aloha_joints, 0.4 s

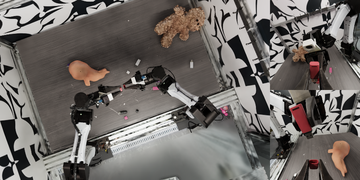R joints 26 85 40 41 -61 0, 263 -9 239, 4 100 -4, 100 -4 -7, 17. L joints -23 76 52 19 65 21, 254 27 309, 1 -100 -6, -97 1 -26, 17. Camera 172 -28 1389, 5 -1 -100, -34 -94 0
[-0.394, 1.321, 0.902, 0.327, 1.140, 0.369, 0.18, 0.451, 1.490, 0.707, 0.712, -1.067, 0.008, 0.18]

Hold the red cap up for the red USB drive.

[-0.398, 1.328, 0.880, 0.328, 1.136, 0.369, 0.11, 0.453, 1.472, 0.709, 0.755, -1.096, 0.005, 0.10]
